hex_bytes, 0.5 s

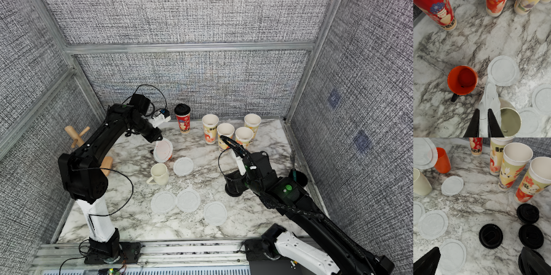R 104 640 389, -33 65 68, 90 -1 44, 93. L -225 656 583, 32 90 30, 70 -1 -72, 9. Camera 874, -1 75 66, 100 2 0

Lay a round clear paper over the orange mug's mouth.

8008008008008008000008508B09408027EE7FAFFF
